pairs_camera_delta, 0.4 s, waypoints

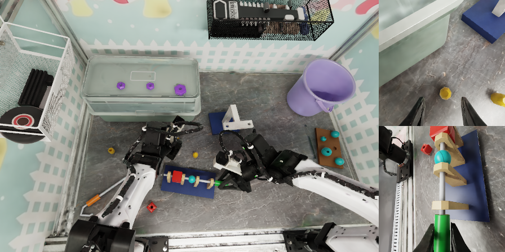R 113 201 647, -74 51 44, 9 -57 82, 19. L -58 46 724, 31 -24 92, 82 55 -13, 42. Camera 750, 7 -40 -91

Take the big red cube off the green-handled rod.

R: position x=+0 y=+0 z=+0 grip=-19 | L: position x=-2 y=+31 z=-63 rotation rx=-6.9 ry=+2.1 rz=+21.9 grip=+1
